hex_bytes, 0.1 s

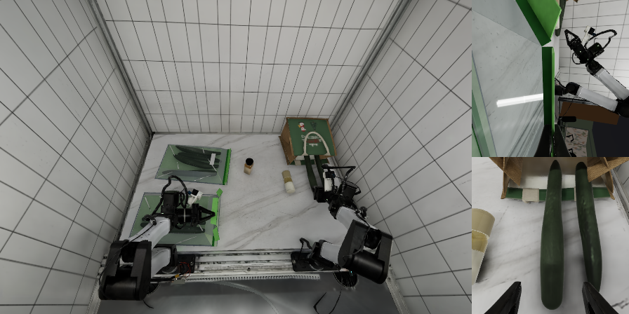R 445 840 461, -5 60 79, 100 0 6, 60. L -75 808 305, 96 23 13, 23 -97 0, 1. Camera 909, 3 79 61, 100 -3 0

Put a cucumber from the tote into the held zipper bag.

7D97F38E78147F47F83F0800800800800800800FFF
